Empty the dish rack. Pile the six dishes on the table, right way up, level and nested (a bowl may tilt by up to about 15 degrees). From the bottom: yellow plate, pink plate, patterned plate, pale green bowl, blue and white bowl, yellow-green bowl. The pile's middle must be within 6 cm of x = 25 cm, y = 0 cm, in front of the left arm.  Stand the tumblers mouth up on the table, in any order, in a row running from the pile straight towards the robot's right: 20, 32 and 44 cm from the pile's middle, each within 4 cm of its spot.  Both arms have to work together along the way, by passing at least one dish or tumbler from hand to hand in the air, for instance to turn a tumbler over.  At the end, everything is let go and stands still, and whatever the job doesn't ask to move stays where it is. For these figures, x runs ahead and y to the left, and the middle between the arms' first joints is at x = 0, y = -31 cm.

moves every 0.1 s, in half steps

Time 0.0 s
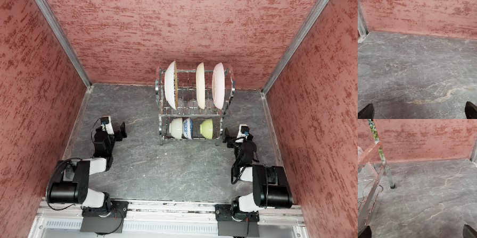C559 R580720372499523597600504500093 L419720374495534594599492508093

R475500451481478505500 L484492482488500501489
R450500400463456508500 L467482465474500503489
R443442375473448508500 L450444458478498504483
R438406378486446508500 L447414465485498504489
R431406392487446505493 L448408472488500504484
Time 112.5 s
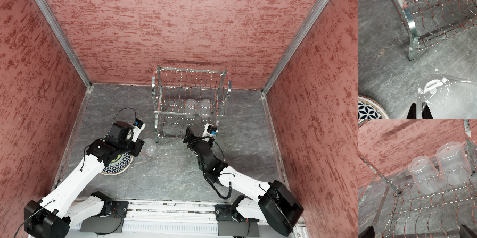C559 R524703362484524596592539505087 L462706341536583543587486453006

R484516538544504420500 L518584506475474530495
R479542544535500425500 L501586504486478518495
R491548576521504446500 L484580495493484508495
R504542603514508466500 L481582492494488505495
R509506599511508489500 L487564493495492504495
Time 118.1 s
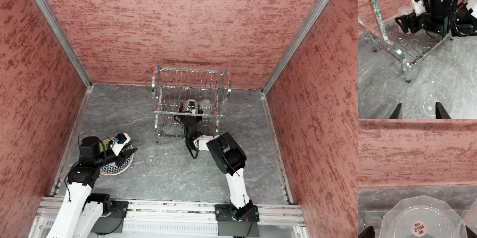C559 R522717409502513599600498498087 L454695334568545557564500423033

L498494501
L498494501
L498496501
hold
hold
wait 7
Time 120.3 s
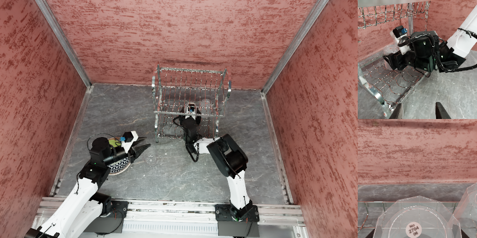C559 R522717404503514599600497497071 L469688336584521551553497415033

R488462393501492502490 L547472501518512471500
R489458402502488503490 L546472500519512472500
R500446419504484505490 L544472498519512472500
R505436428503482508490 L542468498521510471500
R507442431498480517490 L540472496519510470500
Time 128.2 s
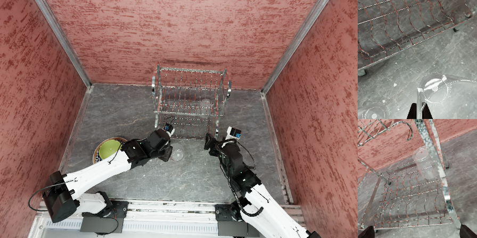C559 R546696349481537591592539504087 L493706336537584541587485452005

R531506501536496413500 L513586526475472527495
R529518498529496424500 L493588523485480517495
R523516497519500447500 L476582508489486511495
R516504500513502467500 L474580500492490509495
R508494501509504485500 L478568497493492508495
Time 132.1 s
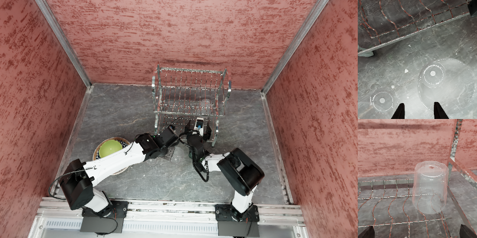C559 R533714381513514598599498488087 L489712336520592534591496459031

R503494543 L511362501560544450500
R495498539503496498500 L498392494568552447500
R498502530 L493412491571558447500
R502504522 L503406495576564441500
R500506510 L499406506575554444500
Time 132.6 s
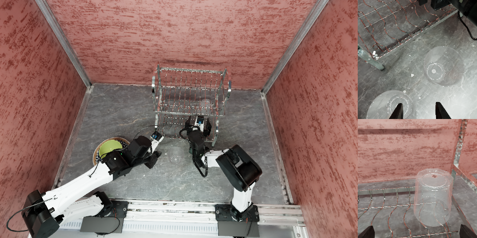C559 R532713385512513599599500488087 L478706332546574549576495436033

R499506508 L483412511573542448500
R500506510 L500414513558532457500
R500506510 L524412512546526464500
R501504507 L544410511536522472500
R501500504 L542420508530518474500
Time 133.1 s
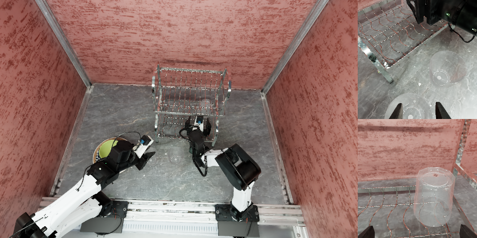C559 R532714386511513599599498489087 L472704333559559555569498428033

L535426509526514477500
L533430507523512477500
L527434509522510480500
L522440508519506482500
L516450510516504485500
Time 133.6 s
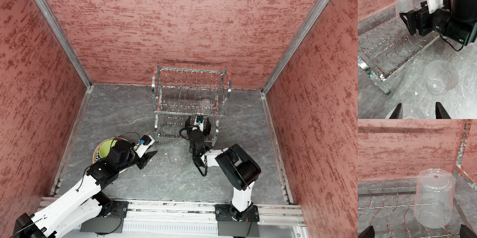C559 R532714387511513599599497489087 L475699333565552555565499424033

L510460510514500489500
L507472509509500493500
L503482508505498496500
L499490506
L500494503
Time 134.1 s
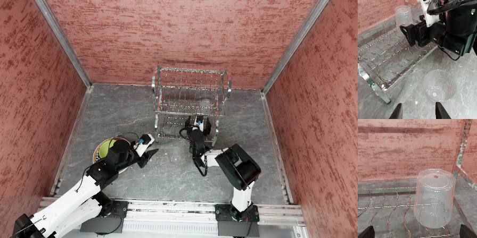C559 R532714387511513599599497489087 L477696334568546557564500423033

L500496503
hold
hold
L497504502
L497506500
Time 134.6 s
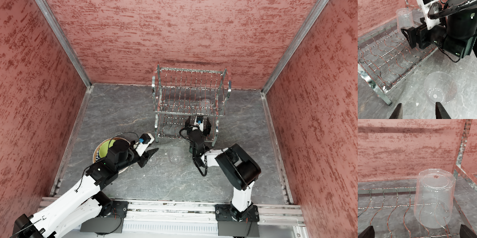C559 R532714387511513599599497489087 L477695334568546558565500424033

L497506500
L497506500
L499504498
L499506498
L499506498
R520512515497526500500 L499504498
R539522530495550497500 L499504498
R538522549496558498500 L499504498
R536520553496556498500
R538516552498544497500
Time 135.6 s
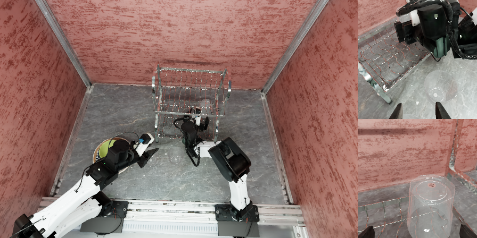C559 R535715395531512594595498469087 L476695334567546558565500424033

R539514550498534497500
R542516538495524497500
R540516532495516497500
R533514523495510497500
R523514520496506498500
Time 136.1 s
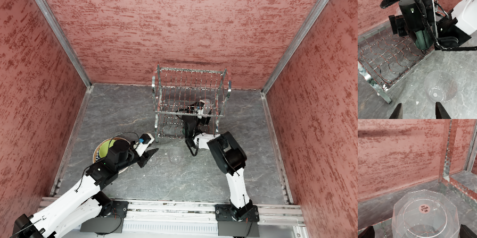C559 R543716405545511589589499455087 L476695334567547557565500424033

R515514516496504498500
R510512515
R508512514495500497500
R508510514495500497500
R505510509495498497500
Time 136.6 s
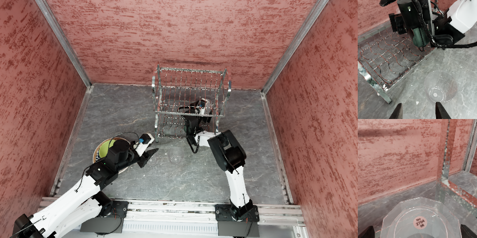C559 R546716408547510588588500453087 L476695334567547557565500424033

R501510504495498497500
R498510501495498497500
R497510500495498497500
R497510500495498497500
R497510500495498497500
R497508500495498497500
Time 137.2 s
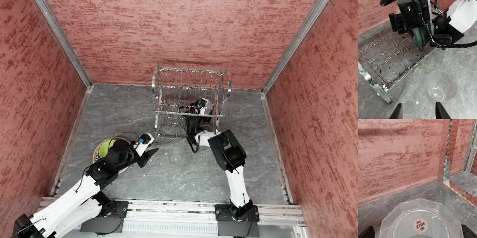C559 R546717409546511588589499454087 L476695334567547557565500424033

R499508498
R499504498
hold
hold
hold
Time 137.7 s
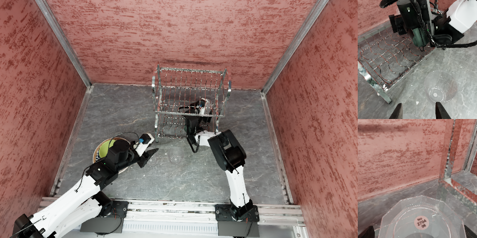C559 R546718409546512588589497454087 L476695334567547557565500424033

hold
hold
R502500499501500502487 L511484501507508489500
R503500498501500502487 L522470503513514477500
R503500498500500500460 L527466502516518472500
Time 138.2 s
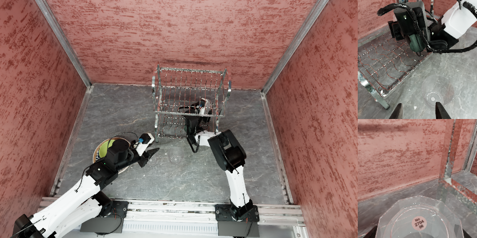C559 R546718409546512588589497454072 L478692334572541556562499422033

R503500498500500500460 L525474503516518472500
R505492496500504500460 L524484502515518473500
R506486495500506500460 L521484501515518473500
R492478473501506502460 L521482501515516473500
R477472454501508502490 L518476501515516473500
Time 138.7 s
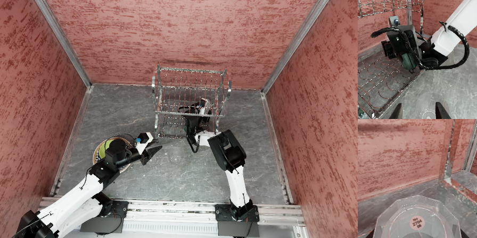C559 R546718408546512588589497454070 L482689335582526552554496416033

R465472426501508502490 L520476500517518474500
R452474403501506502490 L517476499517516474500
R442468400505498503490 L516478498517516474500
R437462407507492505490 L515476496517516474500
R460452420507480505490 L512474496517516474500
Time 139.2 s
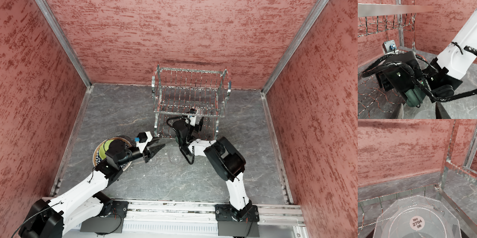C559 R532717392540514590592493460070 L486686336589510545546495411033

R480440429508472507490 L512474496516516472500
R496434437506466511490 L511476494516516472500
R497430447507460515490 L509476493517516474500
R486438440503452526490 L509492498513512477500
R479446430497448535490 L508506504508510481500
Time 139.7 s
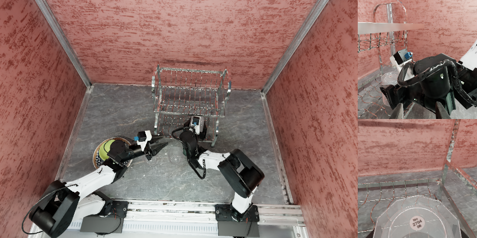C559 R531712379518519596598495482070 L490685338593495537537495407033

R472450413493444549490 L512508506504506489500
R470454399487440561490 L515502503504502492500
R479470389480446572490 L519488498505502493500
R488482387472454578490 L524486502506502495500
R489486405464470587490 L519488505
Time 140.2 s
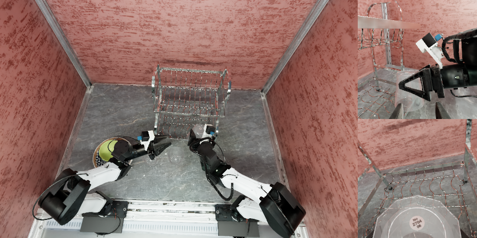C559 R527704359479527594594531512070 L493686338594492533533494406033

R488486423454484594490 L511490507
R484484444445498602490 L502494506
R487480457437508605490 L501494504
R485462468437516608490 L501496504
R484448470437520610490 L501496504
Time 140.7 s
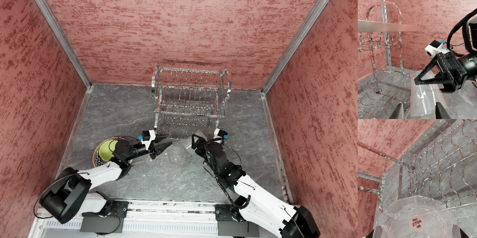C559 R525702349461540583561579491070 L494685338594491533533494406033

R484444470438520612490 L501496504
R485444468437520610490 L501498504
R494442477446520600490
R500436484456518590490
R500442490475512565490
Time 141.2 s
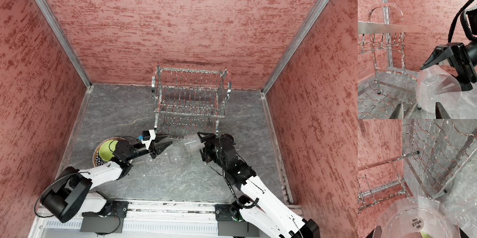C559 R525698345451544575508588454070 L494685339593490534534495406033

R494448492488506543490
R488454494500500526490
R489454499505500519490
R491454502508500514490
R495454504510500513490
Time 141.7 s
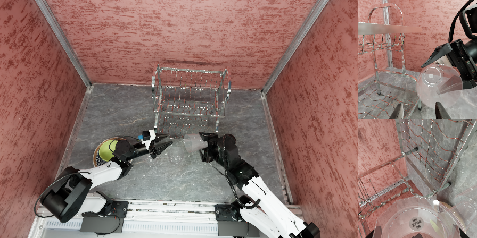C559 R525696344448543574496585448070 L494685339593490534534495406033

R495458504510500510490
R497470502511500507490
R497482502507500502490
R498490504
R498494504
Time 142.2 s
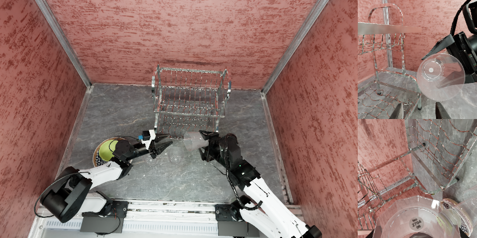C559 R524692344446539575493587451070 L494685339593490534534495406033

R498496504
hold
hold
hold
hold
hold
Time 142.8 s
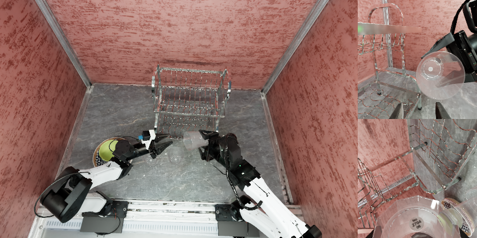C559 R524691344446538575493587451070 L494685339593490534534495406033

hold
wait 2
L536500517499506498500
L573498532499512498500
L588494535499512498500
L577488524500508497500
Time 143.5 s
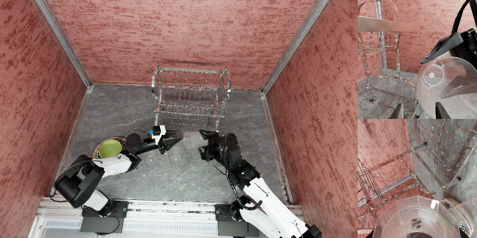C559 R524691344446538575494587451070 L506685343595490528528495404033

L553484512
L539490510
L524498512
L520504512497496502500
L511508511495496504488
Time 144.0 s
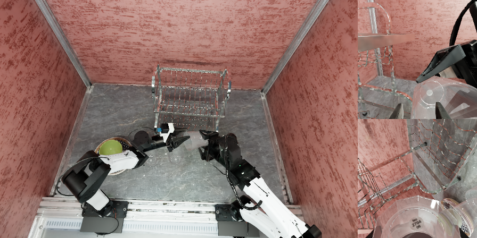C559 R524691344446538575494587451070 L513682344596487526526496403031

L505510509495498504488
L501512507495498504493
L499512508
L501510507
L499510506
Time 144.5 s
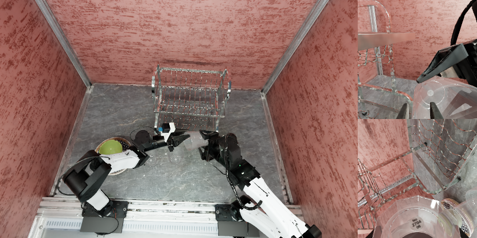C559 R524691344446538575494587451070 L514682345596488526526496403022

L499508506497498502478
L498506504498498501478
L500504500498500501493
L502502499497500500495
L502502499497500500495
L502502499497500500494
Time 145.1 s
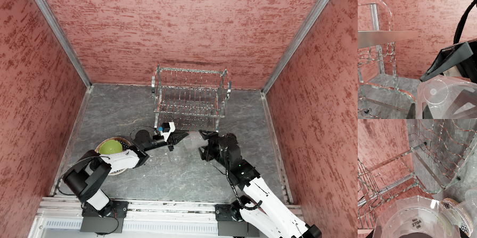C559 R524691344446538575494587451070 L514683345596489527527496404006

R502500499500500503524
R502500499500500503524
R502500499500500503521
R500504497 L497494500
R499506496 L496490501
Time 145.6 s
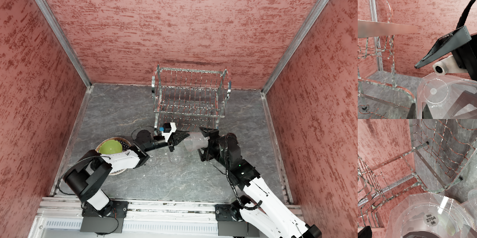C559 R523690345446537576493588453092 L514684345596491527527494404006

R499506496 L496490501
R513512497499492498500 L479496499500498500495
R526520497499484496500 L461504495497496505495
R568536513504492482500 L450528498481484518495
R599550519507500467500 L442556504466472531495
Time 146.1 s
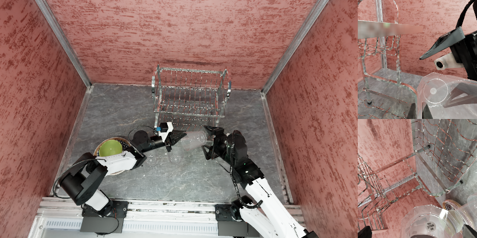C559 R531690348447536577494589454093 L510685345595495532532491406006

R608538512518504445500 L467566487454466546495
R603524496527502428500 L492572473447460556495
R596518483532498417500 L510574457442458563495
R602522481533500409500 L514568456442456566495
R611538487522504402500 L508560468443452567495
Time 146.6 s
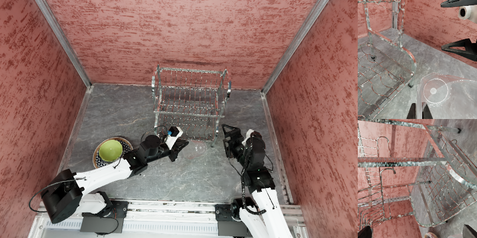C559 R551687349464532587523594475093 L512692338585529544551478417006

R611548489511504397500 L501556469446450567495
R606546493503502394500 L496568475445450569495
R603546496496502391500 L490590480441450571495
R599542496493500391495 L482604494440450572495
R599536496492500392495 L480604498443452570495
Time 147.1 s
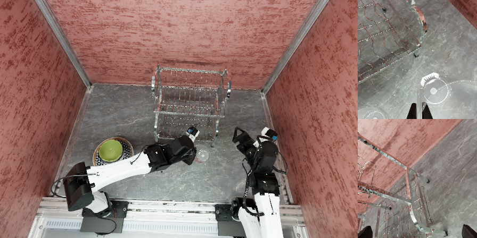C559 R576688349493536593576563481090 L521700333551573545580479444005

R600534498492500392495 L501590514455458556495
R600530498495500392500 L520580522464466541495
R598542495490502406500 L503588523475476530495
R594550490487506419500 L482598522483484524495
R562540492490504445500 L462592507488490520495
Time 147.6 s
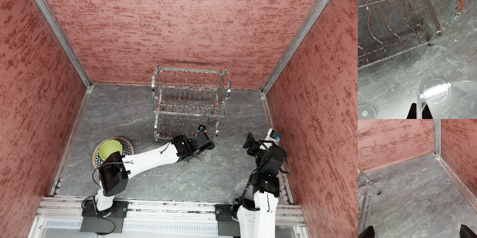C559 R595692347516537591596517476087 L528714337530588537590486460005

R532526498491500466500 L462586504491494517495
R510514503495498481500 L470572501493496513495
R505514503497498490500 L479558499496498511495
R504520502495500494500 L480544498496498508495
R503522500493500498500 L480538498496498508495
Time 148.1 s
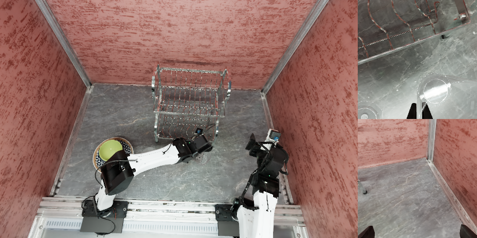C559 R600693347522534591597502476087 L525723337526590535592489462005

R502524499493502501500 L480534498496498508495
R502518499 L479530499496498508495
R499512498 L478528497496500511495
R497506500 L478528497496500511495
R497502500 L478526497496500511495
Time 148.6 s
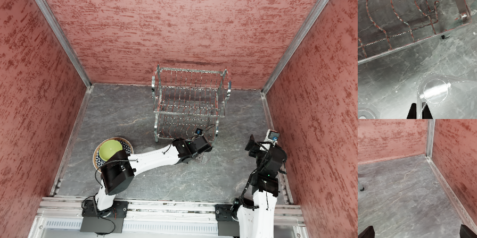C559 R600695347523537590597501475087 L525724337526590536592488462005

L478526497496500511495
L478524497496498511495
L482518496496498508495
L488510497498500507495
L490506497
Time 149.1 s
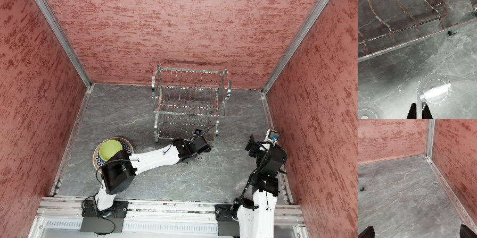C559 R600695347523537590597501475087 L524727337524591535592490463005

L490506497
L490506497
L490506497
L490506497
L490504497
L490506497
L492504496
L492504496
L492504496
L492504496498500504517
L493504498498500504517
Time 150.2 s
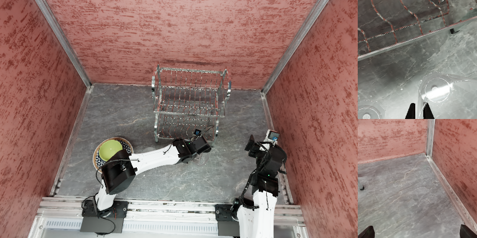C559 R600696347523538590597501475087 L522728337521592534593492463014

L496502498498500501513
L512494503502500493500
L519492505504500492500
L519490505503500490500
L511476501501500494500
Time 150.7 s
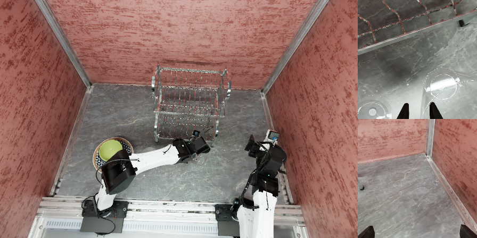C559 R600696347523538590597501475087 L520728336519593533593494464021

L502462496499500498500
L495442491498500501500
L494420489
L498392491500500497506
L500372490502498493506
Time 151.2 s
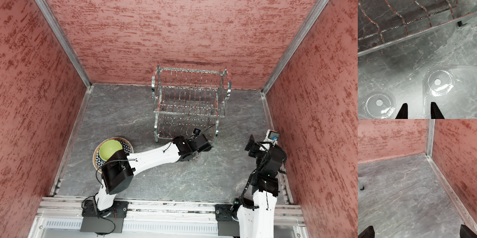C559 R600696347523538590597501475087 L519724336516594531593496464023

L485358474506498488510
L464358457506496485507
L429382426504498489500
L406412403504500492500
L422454424
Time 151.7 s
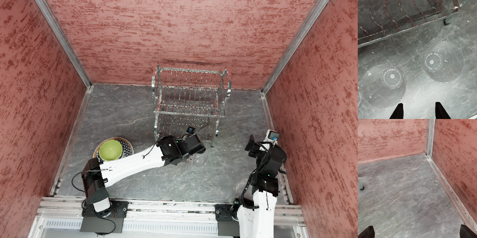C559 R600696347523538590597501475087 L510702326521592534592493462032

L458474459
L491484492
L496494498
L498494497
L498494497
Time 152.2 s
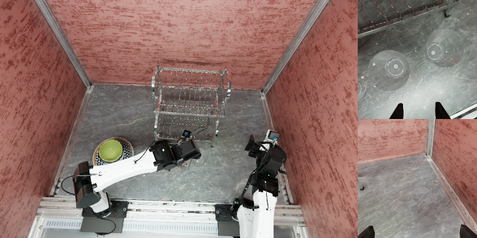C559 R600696347523538590597501475087 L507700323522591534592492462032

L498494497
L497494500
L497494500
L499494498
L499494498
L499494498
L500494500
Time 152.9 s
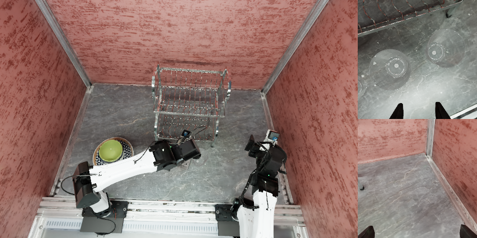C559 R600696347523538590597501475087 L507700323521591534593492464032

L500494500
hold
hold
hold
hold
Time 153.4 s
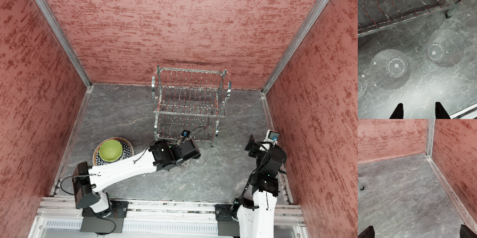C559 R600696347523538590597501475087 L507700322522591534593492464032

hold
hold
hold
hold
hold
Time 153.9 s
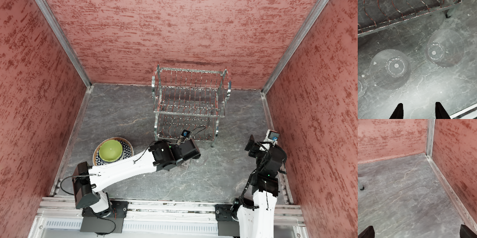C559 R600696347523538590597501475087 L507700322522591534593492464032

hold
hold
hold
hold
hold
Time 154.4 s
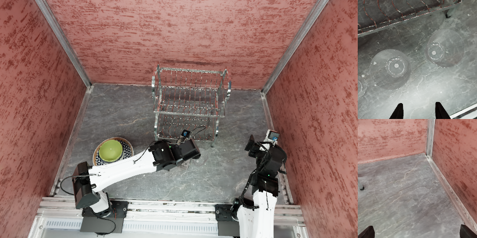C559 R600696347523538590597501475087 L507700322522591534593492464032

done
